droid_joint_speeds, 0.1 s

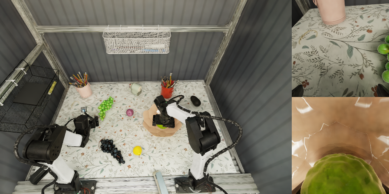R joints 22 106 72 -49 1 30, 329 -168 34, 10 4 -99, -13 -99 -5, 84. L joints -5 100 25 47 -18 -1, 400 322 43, 87 23 -44, 19 -97 -14, 97. Camera -123 -59 878, 63 -1 -77, -3 -100 -1

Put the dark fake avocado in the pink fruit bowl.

[-0.08, -0.19, 0.60, -0.77, -0.01, -0.12, 0.13, 0.00, 0.00, 0.00, 0.00, 0.00, 0.00, 0.00]
